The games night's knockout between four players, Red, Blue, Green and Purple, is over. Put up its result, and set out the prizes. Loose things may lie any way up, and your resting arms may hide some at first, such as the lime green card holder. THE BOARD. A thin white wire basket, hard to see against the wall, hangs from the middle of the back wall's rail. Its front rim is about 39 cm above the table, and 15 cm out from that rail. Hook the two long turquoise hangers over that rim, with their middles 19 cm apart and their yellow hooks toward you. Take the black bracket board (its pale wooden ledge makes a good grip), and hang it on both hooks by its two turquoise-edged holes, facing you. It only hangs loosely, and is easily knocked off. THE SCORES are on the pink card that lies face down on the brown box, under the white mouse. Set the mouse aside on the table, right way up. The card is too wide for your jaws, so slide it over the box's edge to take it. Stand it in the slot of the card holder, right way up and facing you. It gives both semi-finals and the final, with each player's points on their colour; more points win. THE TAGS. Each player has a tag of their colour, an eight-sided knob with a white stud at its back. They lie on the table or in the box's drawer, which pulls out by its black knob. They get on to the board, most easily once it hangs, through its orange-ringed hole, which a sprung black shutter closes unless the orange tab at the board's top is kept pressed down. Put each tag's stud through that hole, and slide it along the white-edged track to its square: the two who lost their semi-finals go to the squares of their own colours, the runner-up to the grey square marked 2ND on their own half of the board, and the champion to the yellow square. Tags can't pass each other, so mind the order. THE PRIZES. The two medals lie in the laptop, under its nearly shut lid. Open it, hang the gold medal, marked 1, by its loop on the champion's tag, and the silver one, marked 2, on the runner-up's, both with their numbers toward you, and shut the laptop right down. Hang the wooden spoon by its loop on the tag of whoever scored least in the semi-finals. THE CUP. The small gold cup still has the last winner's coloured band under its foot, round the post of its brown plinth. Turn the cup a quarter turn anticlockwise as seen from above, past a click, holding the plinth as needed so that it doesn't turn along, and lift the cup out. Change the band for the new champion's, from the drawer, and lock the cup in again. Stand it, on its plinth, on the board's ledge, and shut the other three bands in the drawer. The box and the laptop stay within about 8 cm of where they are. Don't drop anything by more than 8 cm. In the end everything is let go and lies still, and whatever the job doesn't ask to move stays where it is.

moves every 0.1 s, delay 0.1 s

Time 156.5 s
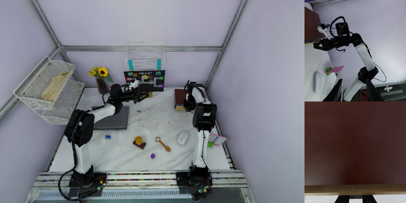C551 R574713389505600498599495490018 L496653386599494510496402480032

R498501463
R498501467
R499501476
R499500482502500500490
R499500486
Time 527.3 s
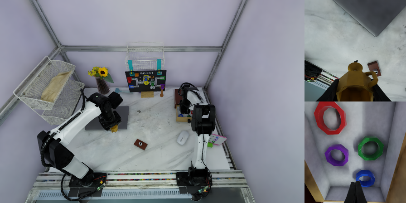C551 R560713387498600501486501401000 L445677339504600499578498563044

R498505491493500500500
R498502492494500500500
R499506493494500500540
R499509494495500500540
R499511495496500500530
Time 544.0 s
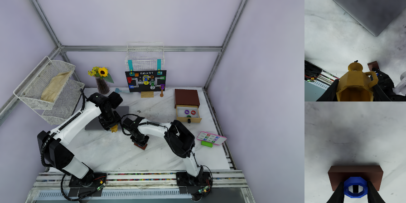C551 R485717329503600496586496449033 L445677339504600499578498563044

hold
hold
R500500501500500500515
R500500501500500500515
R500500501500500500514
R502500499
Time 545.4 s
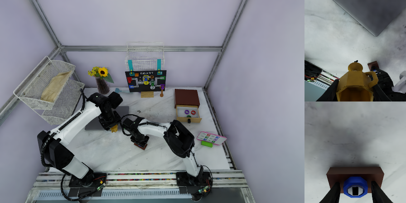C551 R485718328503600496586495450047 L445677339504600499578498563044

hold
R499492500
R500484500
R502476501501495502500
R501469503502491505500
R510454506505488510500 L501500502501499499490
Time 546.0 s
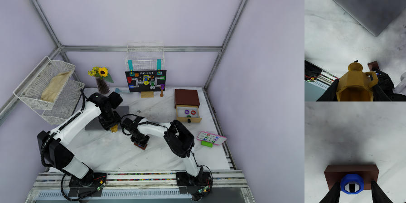C551 R487716328506600494588492453047 L445677339504600499578498563044

R518438511509486514500 L502500504502499499490
R529427514512486516500 L515504502502502498490
R535428512513485515500 L527509499503506498490
R537436510514484512500 L541515495502510498490
R538441510516483510500 L550521491501514499490
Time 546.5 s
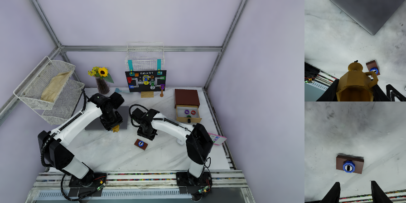C551 R498693334491599507593511466047 L451678339505600501581496558044

R537442511518482508500 L556525490500515500490
R537440512521482507500 L558527489500516499490
R535438516524481506500 L559527489501516499490
R534436519527480505500 L559525491502516498490
R536438526531480504500 L553523495502513497490
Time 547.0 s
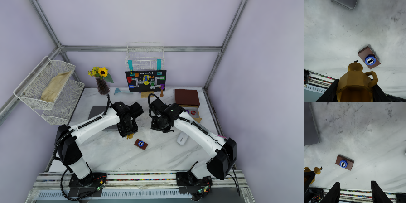C551 R515674339482595525597521487047 L472689332502600497593499537044

R539440531535480503500 L547520499503511496490
R547455532536481499500 L529519500502507497490
R550469532537482496500 L516519499501504498490
R553488528533485492500 L508513499
R553495527532487490500 L504511498
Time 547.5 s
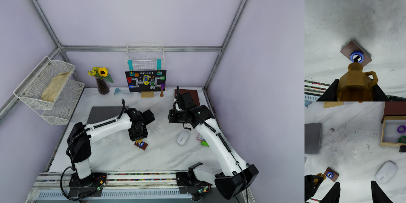C551 R540664350483584551599516506047 L482697331503600498596498529044

R544494526529488490500 L504507499
R537491524528489490500 L504505499
R525488521524491493500 L503505498
R520489517520494495500 L503505498
R509484514517495497500 L502505498
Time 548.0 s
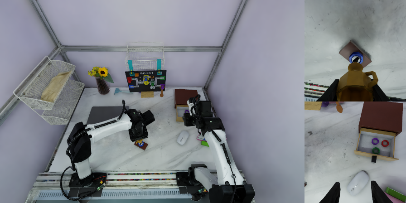C551 R559671354492577563599502511047 L483697331504600498596497529044

R500480512515495499500 L502504498
R494478511514495501500 L501502499
R494479509513496502500
R494480508512496502500
R494480508512496502500
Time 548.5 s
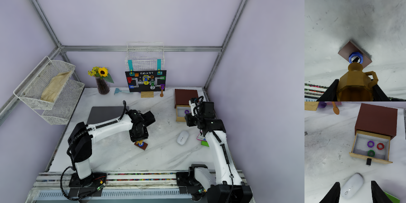C551 R561670356492575565599499513047 L483698330503600498596498527044

R495482507511497502500
R497488507508498501500
R499494505504499501500
R500498504
hold
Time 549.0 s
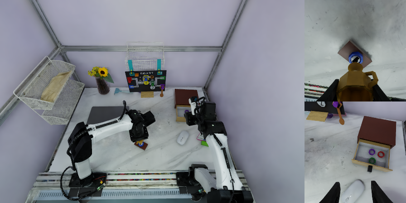C551 R559666358489568572599500516047 L483698330503600497596497527044

hold
hold
R501502500
hold
hold
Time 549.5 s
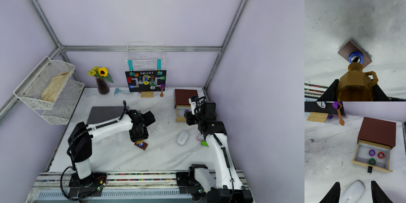C551 R559666358488568572599500516047 L483698330503600497596497527044

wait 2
L500502500
L501505500
L501507501
L501509501
L500510500
L499510499
L499508499
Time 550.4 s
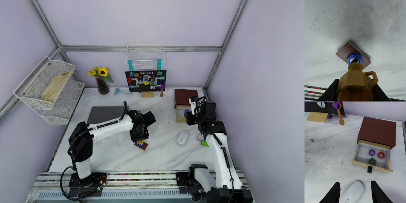C551 R559666358488569572599500516047 L484700331504600498596497527044

L499506499
L499505499
L498504499
L498505498
L498504498
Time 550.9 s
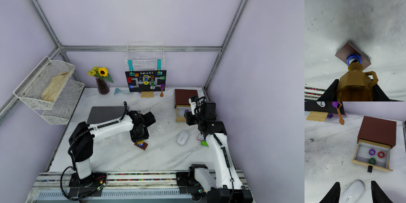C551 R559666358488569572599500516047 L484701331504600498596497527044

L498504498
L498504498
L498504498
L497504498
L497504498
L497504498
L497504498
L498504498
L497504498
L497504498
L497504498
L497504498
L497504498
L498504498
L499501499
L499498499
L500496500
L501493501
L501493501
L501493501
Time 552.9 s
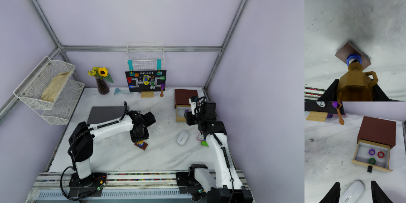C551 R559666358489569572599500516047 L484701331504600498596497527044

L499495499
L498497498
L498497498
L498497498
L498497498
L498497498
L498497498
L498498498
L498497498
L498498498
L498498499
L499497500
L499497500
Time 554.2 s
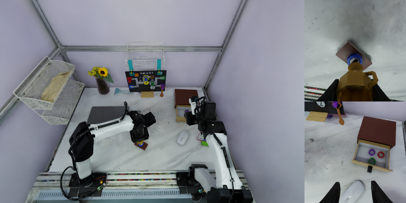C551 R559666358489569572599500516047 L484701330503600497596498527044

L500497500
L500497501
L501498501
L501499501
hold
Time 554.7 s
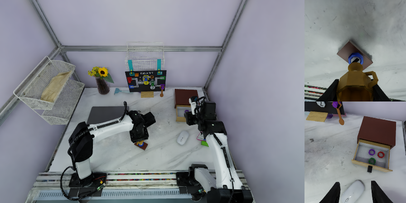C551 R559666358489569572599500516047 L483700330503600497596498527044

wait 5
L501501501
L500503500
L500505500
L500506500
L501505501
L501503501
L500503500
L500502500
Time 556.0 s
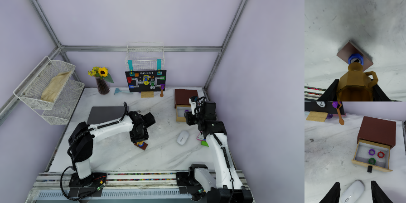C551 R559666358489569572599500516047 L483701330503600497596498527044

L500502500
hold
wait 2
L501503501
L501506501
L501508501
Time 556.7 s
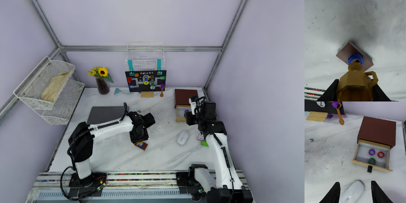C551 R559666358489569572599500516047 L483702330503600497596498527044

L501509501
L502510501
L502511501
L502509501
L502506501
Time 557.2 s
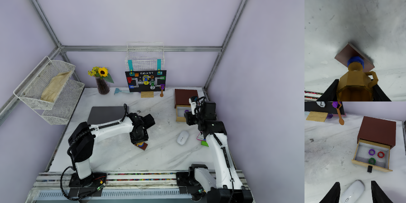C551 R559666358489569572599500516047 L483705330504600498596497527044

L501505501
L501505501
L501505501
L501505501
L501504501
L501505501
L500504500
L500504500
L500502500
hold
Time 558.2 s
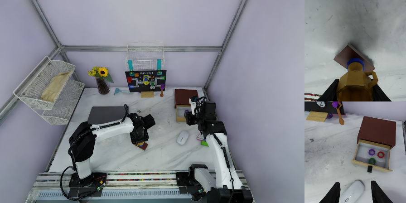C551 R559666358489569572599500516047 L483706330504600498596497527044

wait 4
L500502500
hold
hold
hold
L500509500
L500511500
L500512500500511501490
L500512500500523501490
L499512499500533502490
L499512500500539502490
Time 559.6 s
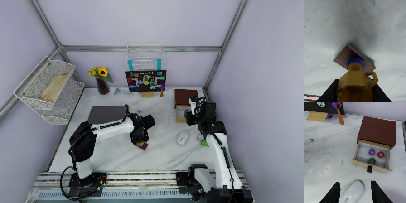C551 R559666358489569572599500516047 L483706330503600497599497514044

L499512500500542502490
L499513500500543502490
L499513500500544502490
L499513499500544502490
L500513499500544502490
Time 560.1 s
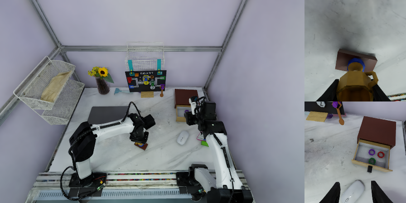C551 R559666358489569572599500516047 L483706330501600497594498467044

L500514499500544502490
L500514499500545502490
L500514499500545501490
L500514499500545501490
L500514500500545502490
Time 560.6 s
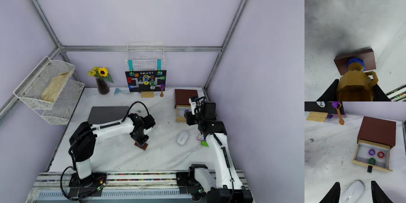C551 R559666358489569572599500516047 L483706330499600498570499429044

L500513500500545502490
L500513500500545502490
L500513500500533502490
L499512500499521501490
L499512500499512501490
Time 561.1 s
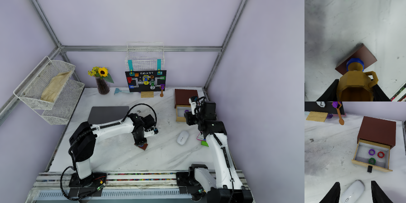C551 R559666358489569572599500516047 L484706331498600499532500405044

L499512500499507501490
L500500500500500500490
L500500500500500500490
hold
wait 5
L501500501500500500519
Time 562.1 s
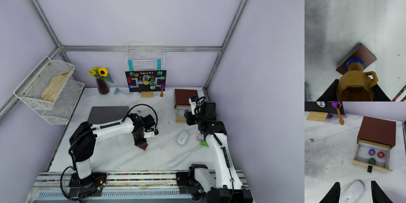C551 R559666358489569572599500516047 L484706331498600500527500404044

L501500501500500500519
L501500501500500500517
L501498501
L501496501
L501496501
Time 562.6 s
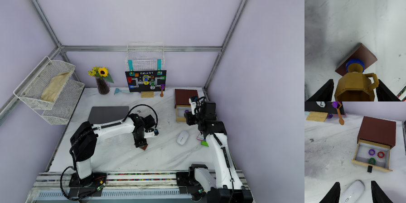C551 R559666358489569572599500516047 L484707331497600499527500404061

L501496501
L502496501
L502497501
L501497501
L501497501
L501497501
L501497501
L500498500
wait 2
L503488506509496496500
L506477512517491493500
L509470514530483485508
L510469513539476478508
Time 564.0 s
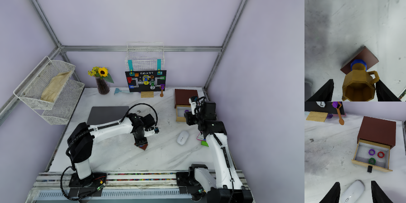C551 R559666358489569572599500516047 L486700333504599513532510406065

L504478505539473473509
L503481503536472469505
L503483502532471463508
L503482501530471459506
L503480500526472454508
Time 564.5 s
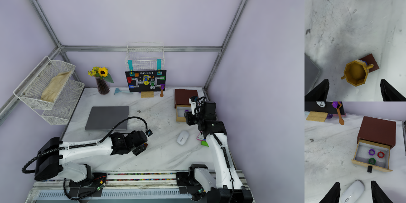C551 R559666358489569572599500516047 L483696327525580554562530427079

L503477499523473450505
L502483497517477451507
L501490493513482454505
L497506498509486467500
L493518502506489480500
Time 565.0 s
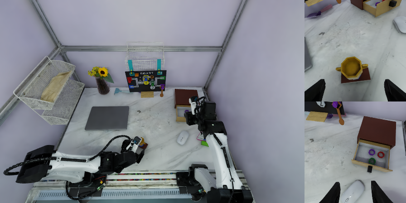C551 R559666358489569572599500516047 L481697322542554573583510445088

L496511506504491487500
L498504505503494491500
L500495504503495492500
L498497503502497495500
L497501502502497498500
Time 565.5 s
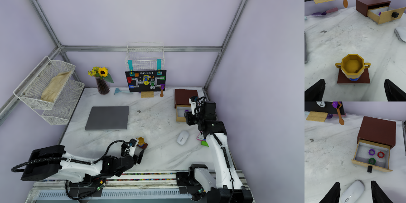C551 R559666358489569572599500516047 L481700322544546577587501451088

L496503501
L496504501
L497504500
L498502500
hold
